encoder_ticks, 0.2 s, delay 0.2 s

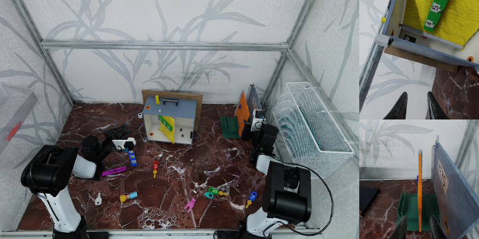R joints -15 89 39 35 -14 -4, 444 -382 187, 97 -2 -25, -2 -100 0, 27. L joints -6 106 31 74 27 72, 426 179 162, 83 -55 -2, -19 -26 -95, 28. Camera -151 -43 902, 65 -2 -76, -1 -100 2
1876,3065,2494,2442,1893,2001,27,1984,3249,2401,2890,2355,2863,28

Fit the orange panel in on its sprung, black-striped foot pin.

1875,3066,2494,2443,1892,2001,28,2003,3278,2405,2899,2392,2896,28
